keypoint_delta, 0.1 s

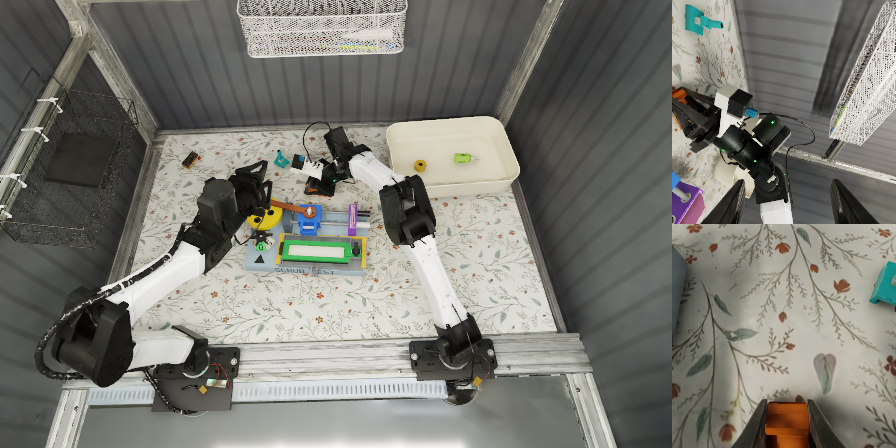R -108 943 677, -70 71 8, 11 -1 99, 28. L -187 720 557, 36 21 91, -5 -97 25, 55. Camera 959, -2 86 50, 100 3 0

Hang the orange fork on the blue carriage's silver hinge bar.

R502494499505501526498502471 L501500500502483502505512495
